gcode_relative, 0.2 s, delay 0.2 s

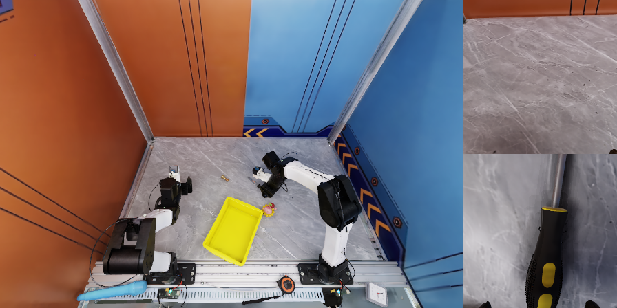R 347 -121 42, 8 13 -99, 75 -66 -2, 63. L 380 320 101, 91 11 -40, 8 -99 -7, 95. Camera -120 64 882, 64 0 -76, 0 -100 0

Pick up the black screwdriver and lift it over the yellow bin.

T1 G91 G1 X2.7 Y1.3 Z-7.8 A0.1 B-0.1 C0.0 S62.4
